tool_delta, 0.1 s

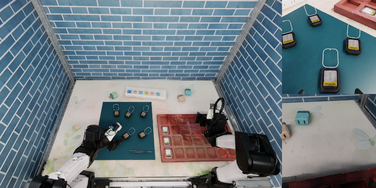R 421 803 504, 14 43 89, 99 -4 -14, 93. L -108 805 363, 65 51 56, 66 0 -76, 59. Camera 881, 1 77 64, 100 -2 0

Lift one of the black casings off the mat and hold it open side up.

R500500500 L499500502500500500499
